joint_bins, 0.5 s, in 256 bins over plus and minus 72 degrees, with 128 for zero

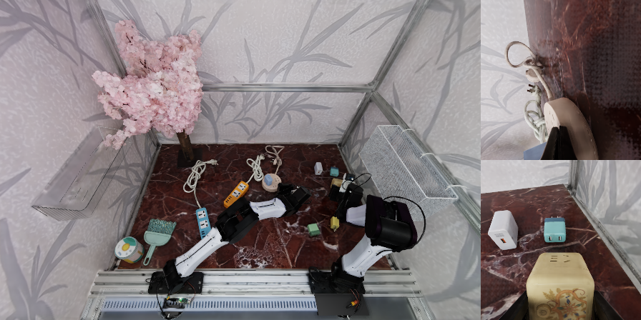R joints -18 100 28 45 0 -1, 397 -431 55, 85 -27 -46, -30 -95 2, 57. L joints -59 149 115 -10 -54 51, 424 -149 38, 91 4 -42, -42 -3 -91, 0. Camera -122 64 890, 64 0 -77, 0 -100 0

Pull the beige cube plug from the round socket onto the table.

128 131 127 130 128 128 46 128 128 128 128 128 128 0
